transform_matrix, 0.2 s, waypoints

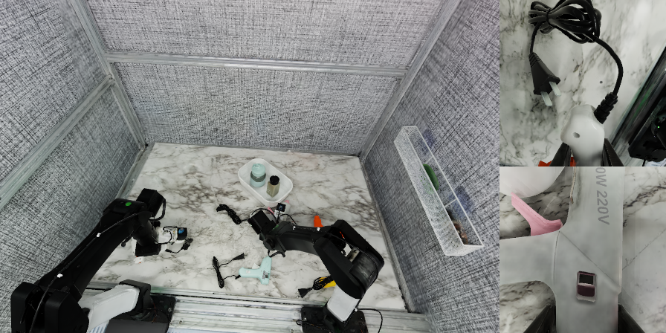R 290 -128 18, 54 -15 -83, -25 -97 2, 47. L 157 284 117, -1 0 -100, -97 -24 1, 24. Camera -111 -30 879, 65 2 -76, 6 -100 2
right matrix: 0.802 -0.249 0.543 0.290 -0.197 -0.968 -0.153 -0.128 0.564 0.015 -0.825 0.018; gripper: 0.047
left matrix: 0.243 -0.970 -0.009 0.157 -0.970 -0.243 0.001 0.284 -0.003 0.008 -1.000 0.117; gripper: 0.024

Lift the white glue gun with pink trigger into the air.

right matrix: 0.803 -0.249 0.541 0.290 -0.197 -0.968 -0.152 -0.126 0.562 0.016 -0.827 0.016; gripper: 0.000
left matrix: -0.088 -0.996 -0.007 0.131 -0.996 0.088 0.001 0.297 -0.001 0.007 -1.000 0.067; gripper: 0.000
